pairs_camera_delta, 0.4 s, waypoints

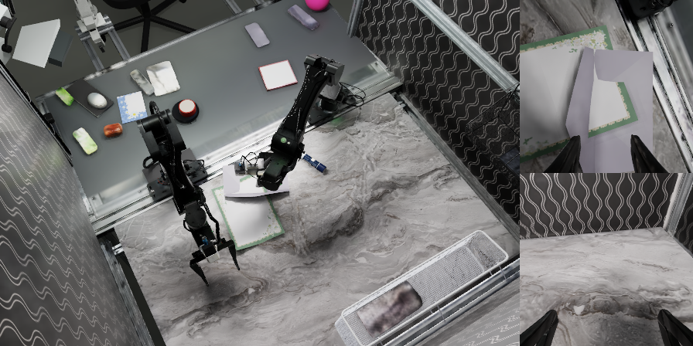R -109 288 1308, 45 88 -15, -89 43 -14, 92. L -4 13 1447, -43 32 84, -9 -95 31, 47. Camera 1390, 0 -46 -89

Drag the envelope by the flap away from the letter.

R: position x=+0 y=+0 z=+0 | L: position x=+8 y=+47 z=+18 rotation rx=-0.2 ry=+0.4 rz=+0.2 grip=-1
